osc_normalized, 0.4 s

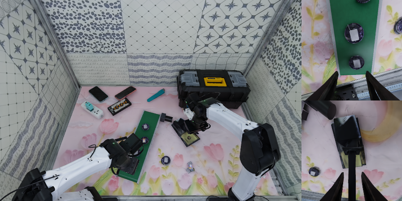R 333 -163 98, 10 3 -99, 32 -95 0, 37. L 157 165 86, 15 -6 -99, -35 -94 0, 60. Camera -111 59 887, 64 0 -77, 0 -100 0

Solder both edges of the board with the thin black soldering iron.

[0.004, -0.006, -0.003, -0.004, 0.000, -0.007, 0.53, 0.000, 0.000, 0.000, 0.000, 0.000, 0.000, -0.35]
